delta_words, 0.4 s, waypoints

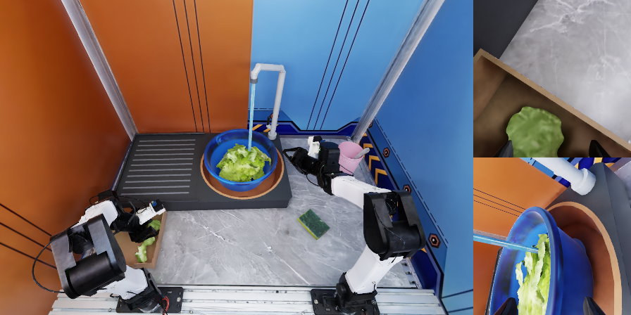R 209 691 598, -57 36 74, 58 82 4, 51. L -319 821 355, 38 89 24, 57 -2 -82, 58. Camera 860, 0 76 65, 100 0 0

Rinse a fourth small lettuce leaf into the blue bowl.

R right 0 tipaway 0 open 1 L down 20 away 16 tipaway 1 ccw 2 tipleft 1 close 1
